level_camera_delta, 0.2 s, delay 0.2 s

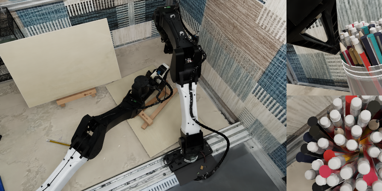R 167 687 747, 46 88 11, -19 22 -96, 8. L 104 717 669, 63 -10 77, 76 29 -58, 21. Camera 863, 0 81 59, 100 0 0

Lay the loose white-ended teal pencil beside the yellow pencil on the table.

R499492499500496502494 L500500500500500500499
